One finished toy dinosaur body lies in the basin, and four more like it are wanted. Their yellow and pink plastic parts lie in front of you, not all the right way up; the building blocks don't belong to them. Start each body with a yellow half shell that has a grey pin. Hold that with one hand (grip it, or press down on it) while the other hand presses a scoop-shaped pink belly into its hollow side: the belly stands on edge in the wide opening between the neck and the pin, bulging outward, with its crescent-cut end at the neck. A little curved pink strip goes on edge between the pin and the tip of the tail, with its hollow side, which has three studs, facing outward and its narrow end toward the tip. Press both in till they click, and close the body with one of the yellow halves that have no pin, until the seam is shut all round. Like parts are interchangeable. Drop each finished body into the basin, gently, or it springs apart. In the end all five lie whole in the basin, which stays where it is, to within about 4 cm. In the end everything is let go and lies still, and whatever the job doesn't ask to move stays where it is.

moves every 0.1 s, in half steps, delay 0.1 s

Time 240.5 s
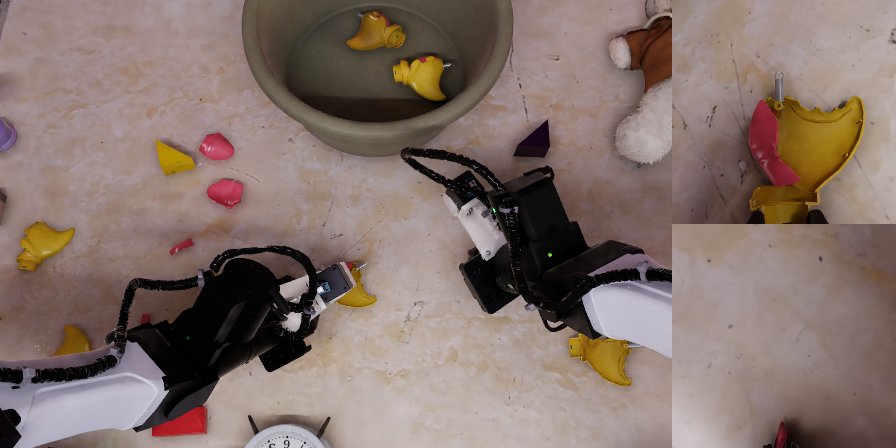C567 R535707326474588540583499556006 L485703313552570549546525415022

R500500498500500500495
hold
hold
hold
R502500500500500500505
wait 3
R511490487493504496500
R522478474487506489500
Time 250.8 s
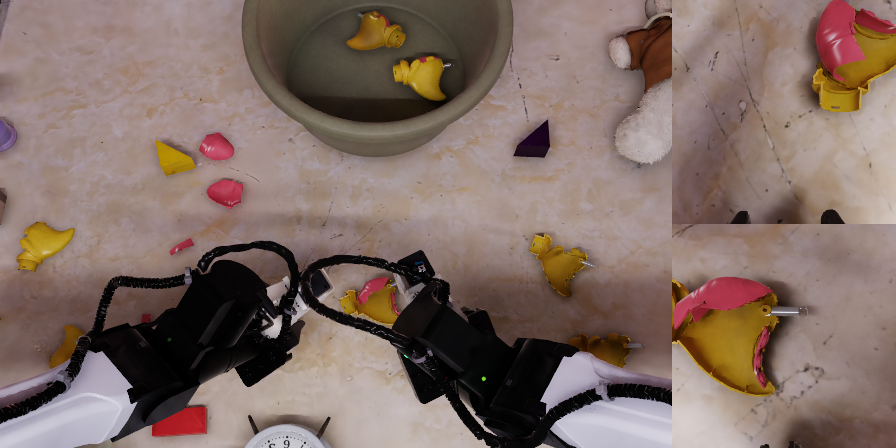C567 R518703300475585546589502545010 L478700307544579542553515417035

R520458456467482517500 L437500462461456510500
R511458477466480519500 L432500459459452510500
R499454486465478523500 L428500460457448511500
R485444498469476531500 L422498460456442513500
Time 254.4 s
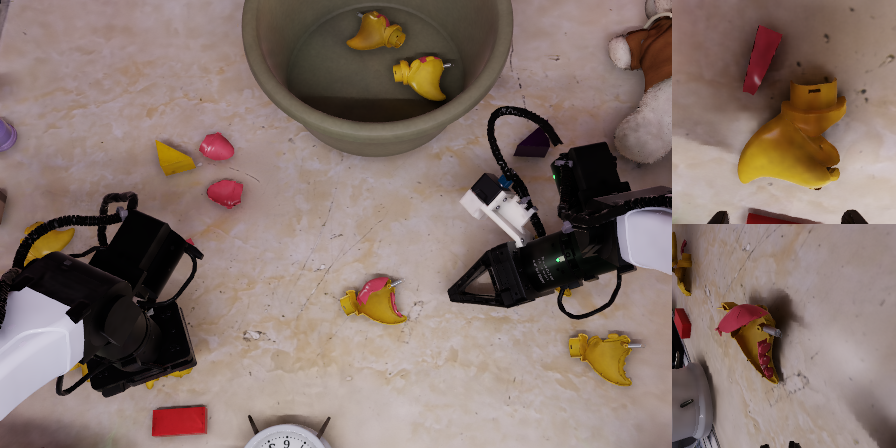C567 R527699312419558488552579534010 L442699291503600499594498534063

L501528504
L501536504
L505536511
L508528515507502496500
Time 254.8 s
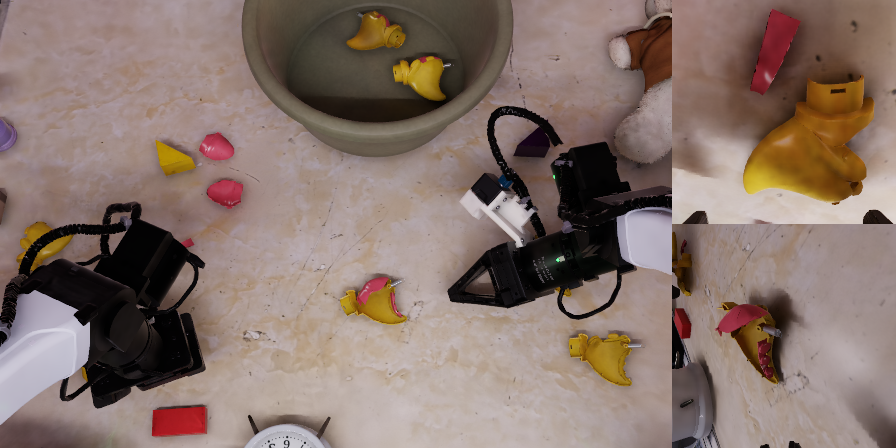C567 R527699312419558488552579534010 L441704289501600496594500534073

L509526518507502496500
L508518516507500496500
L506514517505500497500
L506508515505500497500
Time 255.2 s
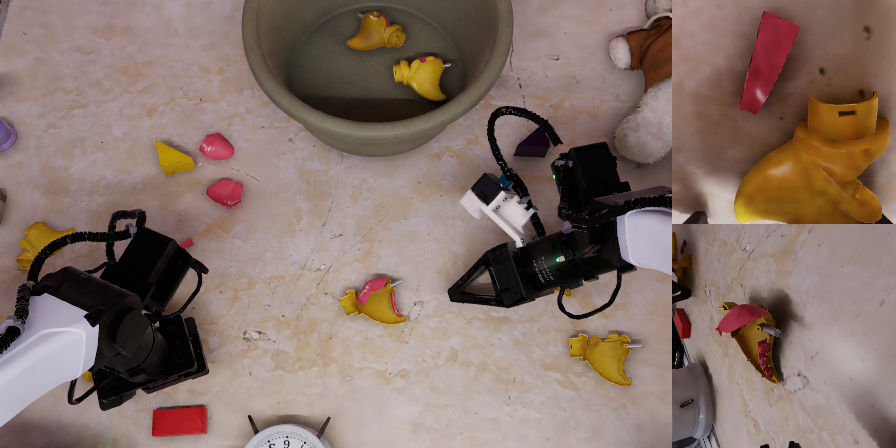C567 R527699312419558488552579534010 L441707290502600497594499534073

L505504513
L504502509
L504502507
L504502507
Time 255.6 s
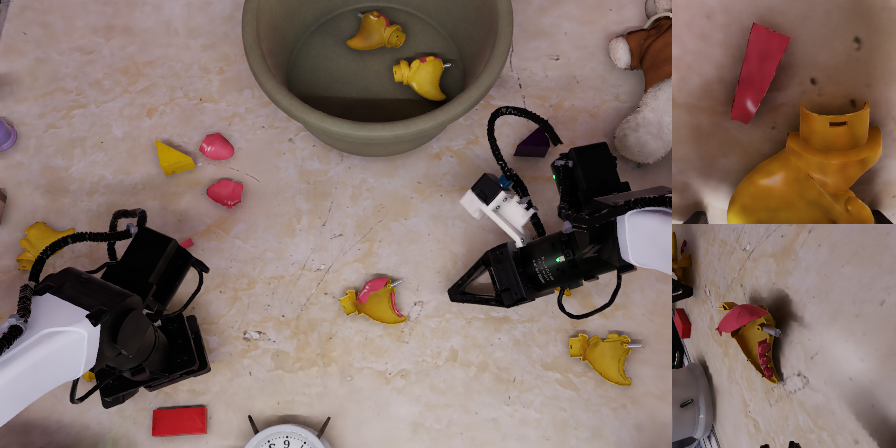C567 R527699312419558488552579534010 L441708290502600498594498534073

L501502506
L501502504
hold
hold
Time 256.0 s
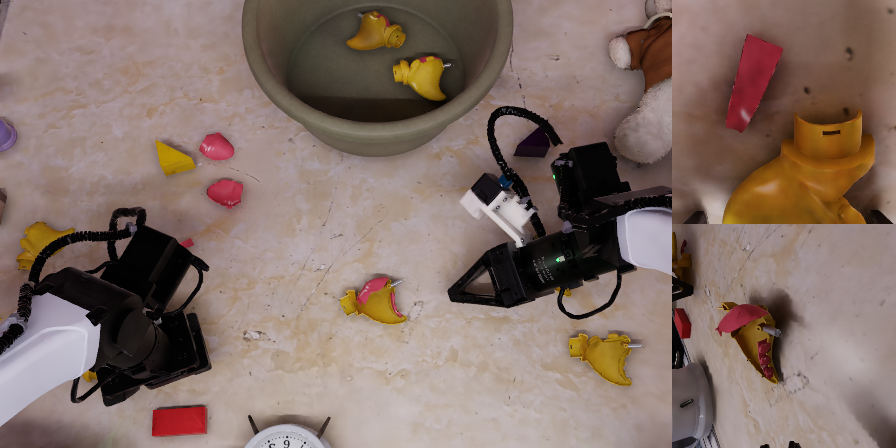C567 R527699312419558488552579534010 L442708291503600499594497534073

L502500500500502500495
L500500498500500500495
L500500498500500500490
L500500498500500500490
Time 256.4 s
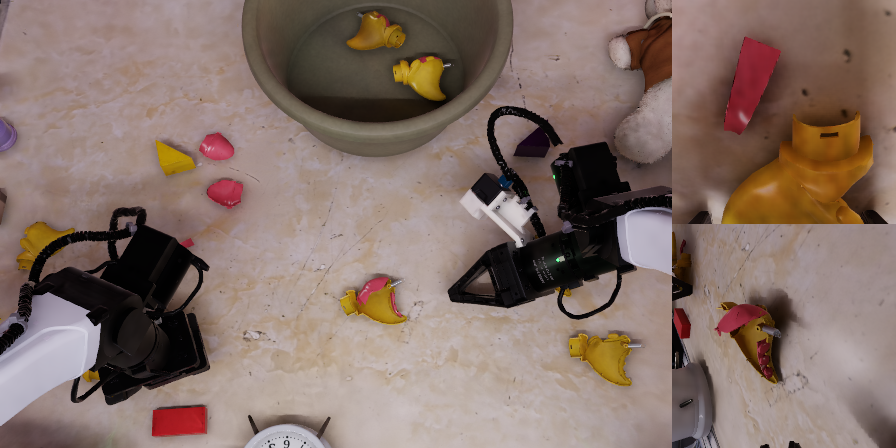C567 R527699312419558488552579534010 L442708291503600500594497534067

L502498500500500500490
L502498500500500500490
L500498500500500500490
L500498500500500500492
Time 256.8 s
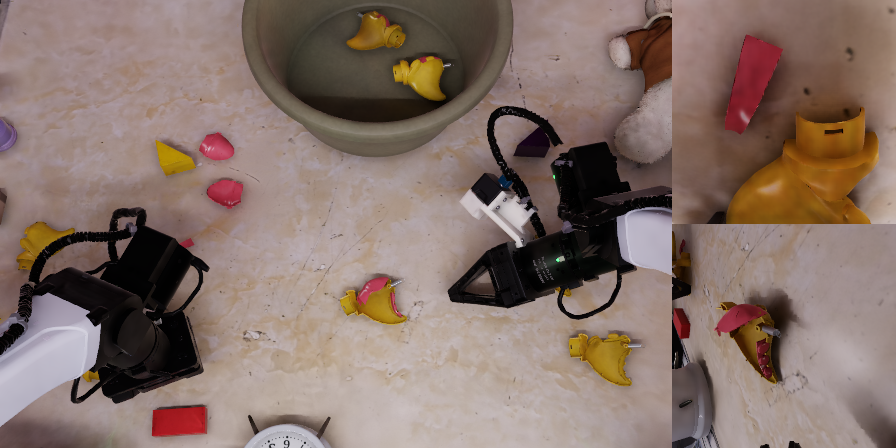C567 R527699312419558488552579534010 L441708291503600499594497534054

L500498500500500500495
L500498500500500500495
L500500500500500500505
hold
